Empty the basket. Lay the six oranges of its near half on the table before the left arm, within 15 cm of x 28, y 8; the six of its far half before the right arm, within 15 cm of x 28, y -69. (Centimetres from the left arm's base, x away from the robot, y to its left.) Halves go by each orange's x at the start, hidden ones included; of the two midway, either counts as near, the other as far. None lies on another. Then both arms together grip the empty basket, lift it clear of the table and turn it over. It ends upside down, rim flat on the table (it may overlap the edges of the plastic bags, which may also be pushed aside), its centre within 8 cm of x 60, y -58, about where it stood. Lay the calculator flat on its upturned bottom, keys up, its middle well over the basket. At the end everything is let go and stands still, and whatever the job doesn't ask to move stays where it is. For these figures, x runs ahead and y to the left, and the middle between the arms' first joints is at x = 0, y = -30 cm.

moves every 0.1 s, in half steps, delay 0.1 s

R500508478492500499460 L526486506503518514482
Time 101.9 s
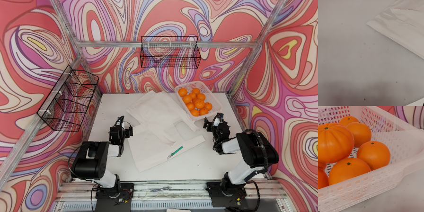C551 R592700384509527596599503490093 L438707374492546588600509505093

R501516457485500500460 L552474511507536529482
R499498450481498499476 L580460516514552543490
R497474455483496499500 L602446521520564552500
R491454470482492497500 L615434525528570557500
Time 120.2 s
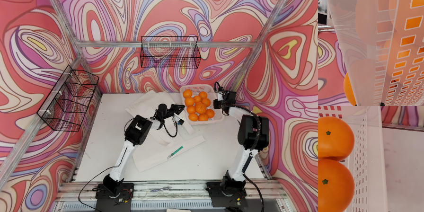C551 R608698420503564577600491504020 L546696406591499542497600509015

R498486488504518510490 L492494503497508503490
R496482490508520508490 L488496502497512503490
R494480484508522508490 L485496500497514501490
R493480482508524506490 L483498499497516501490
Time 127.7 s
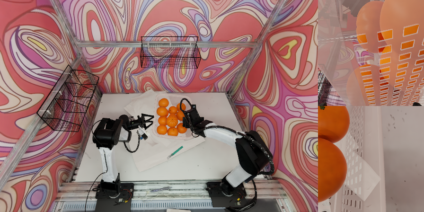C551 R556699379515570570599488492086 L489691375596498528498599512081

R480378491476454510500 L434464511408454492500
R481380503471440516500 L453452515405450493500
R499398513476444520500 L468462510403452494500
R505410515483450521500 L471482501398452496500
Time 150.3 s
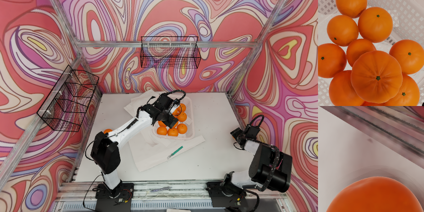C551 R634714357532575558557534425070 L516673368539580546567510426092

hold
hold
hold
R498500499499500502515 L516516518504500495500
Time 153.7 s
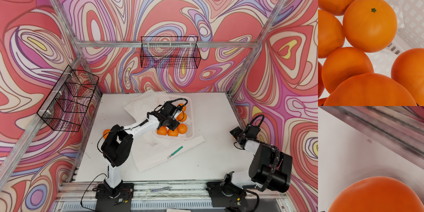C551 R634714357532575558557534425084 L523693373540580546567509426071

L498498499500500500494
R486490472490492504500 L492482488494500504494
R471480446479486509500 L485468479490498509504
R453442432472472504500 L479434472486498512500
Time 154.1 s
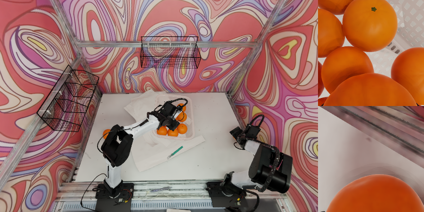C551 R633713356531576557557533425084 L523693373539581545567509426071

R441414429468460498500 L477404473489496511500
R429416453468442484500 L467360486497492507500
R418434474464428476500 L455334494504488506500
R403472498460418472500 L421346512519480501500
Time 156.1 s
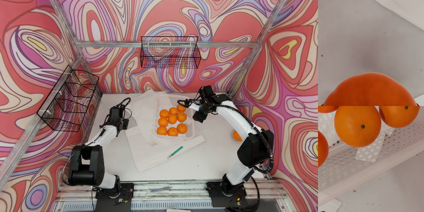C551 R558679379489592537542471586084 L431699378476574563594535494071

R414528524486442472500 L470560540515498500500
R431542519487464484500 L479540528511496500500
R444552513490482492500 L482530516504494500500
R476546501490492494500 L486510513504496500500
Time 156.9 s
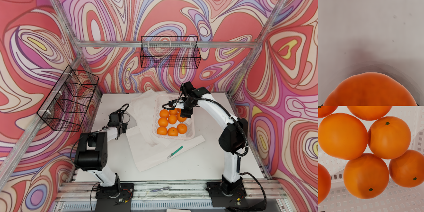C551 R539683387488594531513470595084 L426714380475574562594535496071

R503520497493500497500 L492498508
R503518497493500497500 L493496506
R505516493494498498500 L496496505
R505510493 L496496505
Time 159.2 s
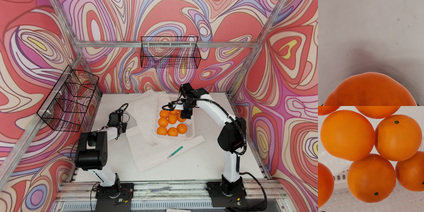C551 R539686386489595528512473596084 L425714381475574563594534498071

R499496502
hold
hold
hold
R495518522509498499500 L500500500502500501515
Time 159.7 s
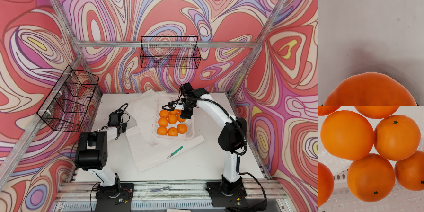C551 R539686386489595529512473596084 L425714381475574563594534498071

R493536543520494500500 L500500500502500501515
R496560542518494499500 L500500500502500501510
R499572539514496497500
R501566533509498499500
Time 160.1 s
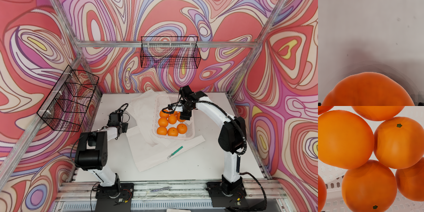C551 R539691388488594531510470595084 L425714381475574563594534498084

R502562531507500499500
R505560528
R505564524501502498500
R509562515495502496500 L500504496
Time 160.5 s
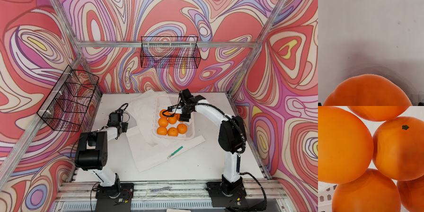C551 R539698391487593535509466594084 L425713382475573564594534498084

R510560506492504494500 L500504494
R510552502490502494500 L500504494
R509546499492502494500 L502502496
R508542501492502494500
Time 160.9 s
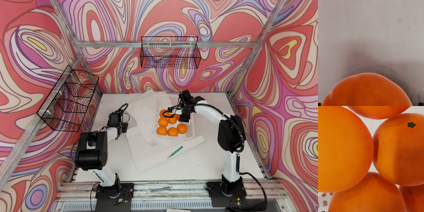C551 R539701391487593534509466594084 L425714381474573563594534498084

R508540501493502495500
R508540501493502495500
R508540501493502495500
R508536501493502495500
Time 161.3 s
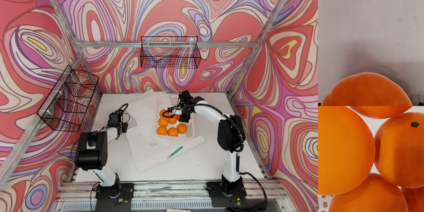C551 R539702391487593534509467594084 L425714381474573563594535498084

R506524500495502496500
R504508502
R502498501
R501496503
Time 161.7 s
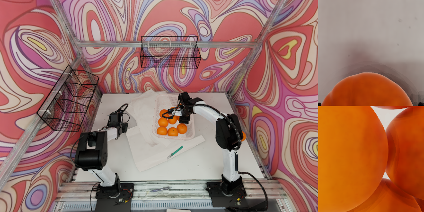C551 R540707391489595531509470595084 L425714381474573563594535498084

R499496502
R499496502
R500496500
R500496500
R500496500
R499496502
R499496502
R500496500
R500496500
R499496502
hold
R500496500
R500496500
R500496500
R500496500500500500494 L499500502500500500505
R500496500500500500494 L499500502500500500505
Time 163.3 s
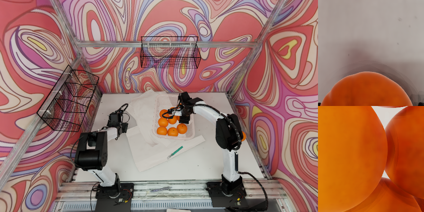C551 R540707391490594531509470595084 L425714381474573563594535498084

R500496500500500500489
R500496500502500501489
R500498500500500500489
R500498500500500500489
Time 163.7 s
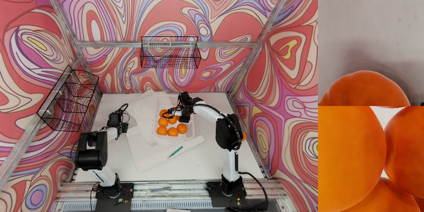C551 R540707391490594531509470595069 L425714381474573563594535498089

R500498500500500500489
R500498500500500500489
R500498500500500500494
R500498500502500501494
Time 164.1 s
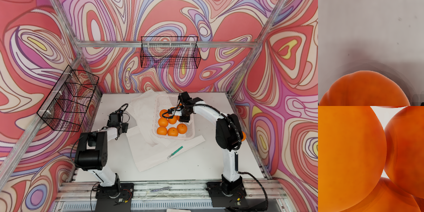C551 R540707391490595531509470595067 L425714381474573563594535498089

R502476486498502499494 L507482479489496500500
R505454472494502498504 L514464456481492499500
R509420454493502497500 L532422440479498498500
R511392444494502498500 L549392434481504499500
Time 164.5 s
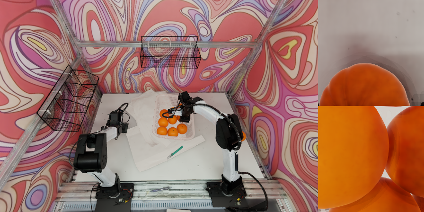C551 R541705390491595529510472595067 L426710378474576559594534497089

R515360439498504499500 L582380439480526500500
R514342436500504500500 L607384443480544500500
R530356434506506502500 L635412453476564501500
R547380429509508504500 L654436459474578500500
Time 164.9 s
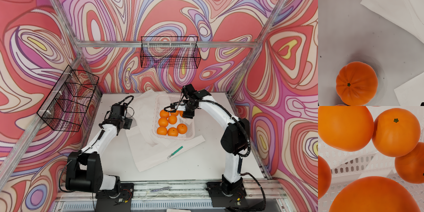C551 R543683385490594532513470594067 L441687374484576563593534483089

R581440426509514504500 L670458463474586500500
R603488431511520505500 L676470463476588501500
R628540432504528500500 L678486464476588501500
R632558438504532500500 L680492465476588501500
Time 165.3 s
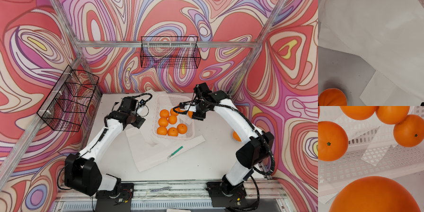C551 R556672372491593537520466592067 L468675371511580559576531443089

R627564447506534500500 L678494464476586501500
R622566452508534501500 L677492462477586499500
R610582475512532503500 L674496458475582498500
R598600494514528502500 L671500455475578498500
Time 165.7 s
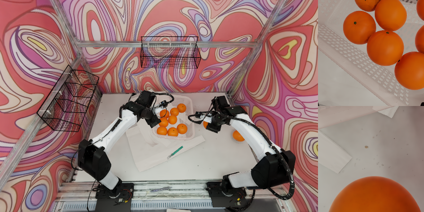C551 R579683359499593536539467586067 L497670368534584542544525414089

R568616513513516501500 L664516461474568500500
R543620527511506500500 L656532464473560502500
R519602532511498500500 L626562475474540506500
R507596531506496500500 L596584484474522511500
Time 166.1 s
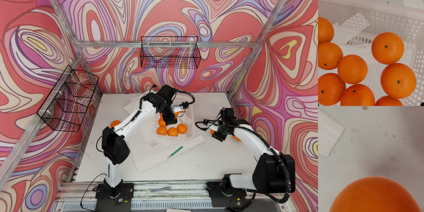C551 R592702356505594535550468580067 L525669366547586523513519403089

R501576513500496500500 L558592490477510512500
R498562499495498502500 L538586497483504510500
R498538495 L519558495488502508500
R498526495 L513532495492500503500
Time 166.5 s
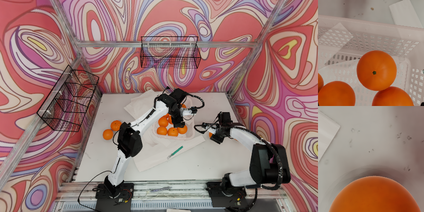C551 R594713357506594533550469581067 L534680366543589512505511401089

R495520496 L511518494
R493518495 L509514495
R494520493 L507514494
R495520491 L507516494
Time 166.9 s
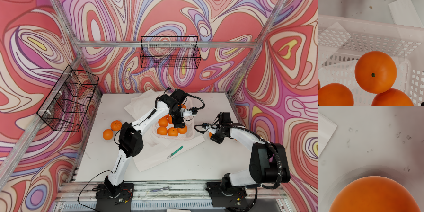C551 R594713357506594533551469580067 L535682366543590512505511401089

R495518491 L507516494
R497510497 L506516496
R497508497 L503512497
R497506497 L501504498
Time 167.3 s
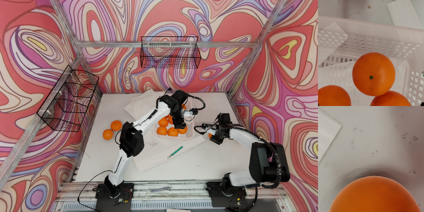C551 R594715357505594533550469581067 L536684366542590511505509401089

R497504497
R497504497 L501496498
R498504495 L500496500
R498502495
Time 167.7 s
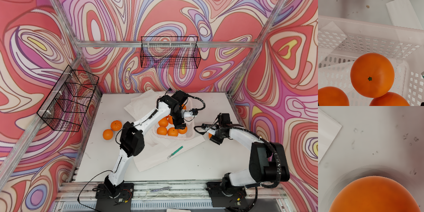C551 R594715357505594533550469581067 L536684365542590510505508400089

R498502495
R498502495
R498502495
R498502495
R500502496
R500502496
R500502496
R500502496
R500502496
R500502496
R499502497
R499502497498500499515 L517522511503496497500
R499502497498500499515 L537546524508494492500
R499502497498500499510 L546574526508494492500
R504494506 L545598521506496496500
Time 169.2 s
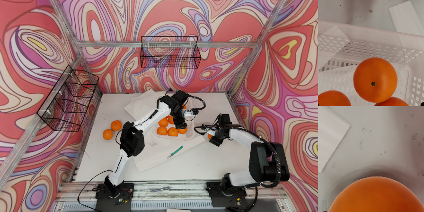C551 R593717355503595530550472582080 L538685367544589512506510401089

R505488513506500496500 L532604516
R506488516508502497500 L520598515504500500500
R506488516508502497500 L505580509501500503500
R505488513508502497500 L497566503498500506500
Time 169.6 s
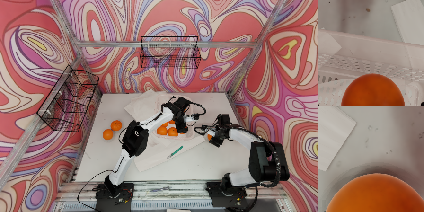C551 R593717355503596529550473582081 L542699367544589511506509401089

R505488515508500497500 L496548500
R503488512506500496500 L494538500
R504490510 L495532502
R502490510 L497530503
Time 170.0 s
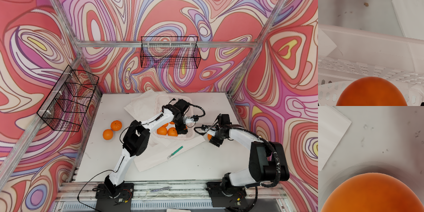C551 R593717355504595530550472582081 L542702367544589510506508401089

R501490509 L497528503
R499492508 L495528502
R500494506 L496526500
L496518500
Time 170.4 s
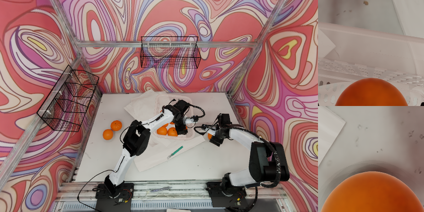C551 R594716356505595532550470581081 L542704367543590510506508400089

L498508504
L498500504
hold
hold
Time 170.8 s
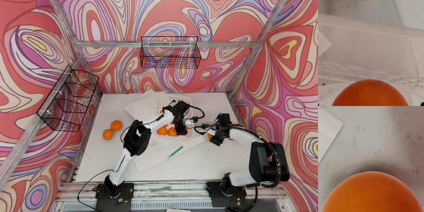C551 R594716357505595532550470581081 L541706367543590510506508400089

hold
hold
L498498499500500500494
L500498500500500500494
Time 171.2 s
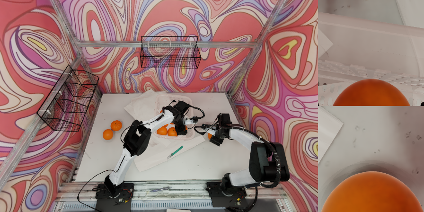C551 R594716357505595532550470581081 L541706367542590510506508401088

L500498500500500500489
L500496500500500500489
L500498500500500500489
L500498500500500500489
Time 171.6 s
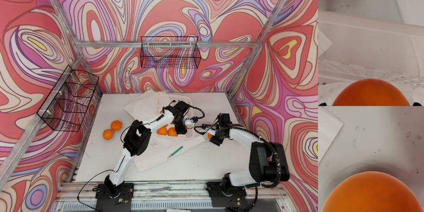C551 R594716357505595532550470581081 L541706367542590510506508401074

L500498500500500500489
L500496500500500500489
L500496500500500500489
L500498500500500500489
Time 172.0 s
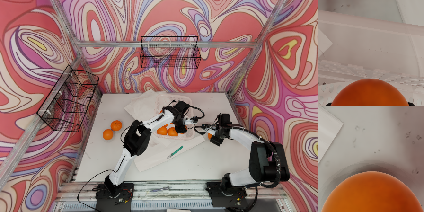C551 R594716357505595532550470581081 L541706367542590510506508401063

L500496500500500500494
L500498500500500500494
L500472496503500497494
L497446492504498495504
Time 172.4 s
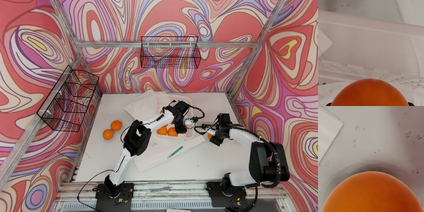C551 R594716357505595532550470581081 L541706367542590510506508401063

L494406489508498490500
L493368486512498488500
L491324485519496482500
L489300489522492479500
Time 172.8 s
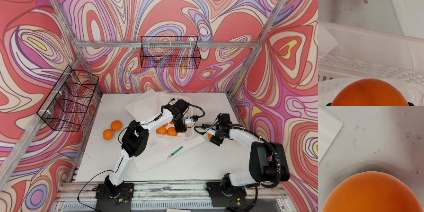C551 R594716357505595532550470581081 L540698366544589512506510401063

L474298494523482475500
L460308498524474473500
L412360491514458478500
L377406487506444481500
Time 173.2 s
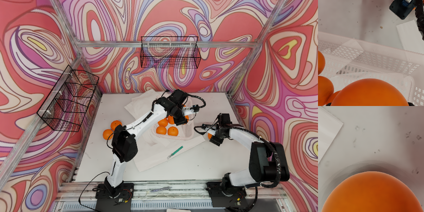C551 R594716357505595532550470581081 L537670365552581526515521403063

L339470480494434489500
L327502484492430494500
L325520476488426497500
L324528469486426498500
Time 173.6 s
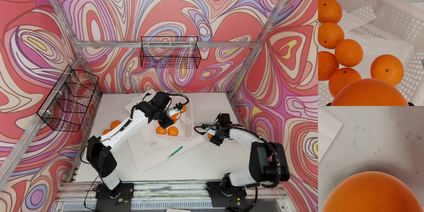C551 R594716357505595532550470581081 L511667359543583536542516411063

L325530468487422499500
L324532465487418499500
L325532463489414500500
L325534461490412498500
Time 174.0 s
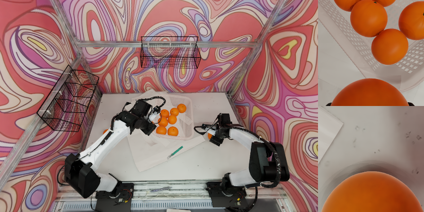C551 R594716357505595532550470581081 L484674353527587542573510432063

L327534462492408499500
L331534464494408500500
L339530469496408498500
L346528474501408498500
